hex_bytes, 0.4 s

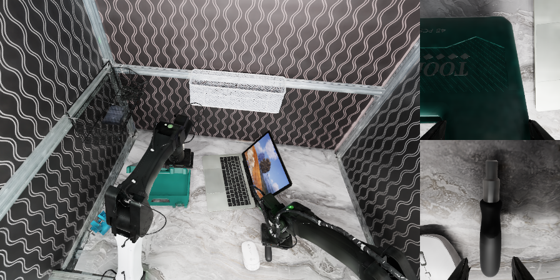R 253 822 242, 0 100 -1, 99 0 -14, 40. L -101 684 482, -1 98 19, 100 1 0, 74. Camera 876, 3 74 68, 100 -3 0

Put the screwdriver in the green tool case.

8077F08A58088048019238008008008008008003DB
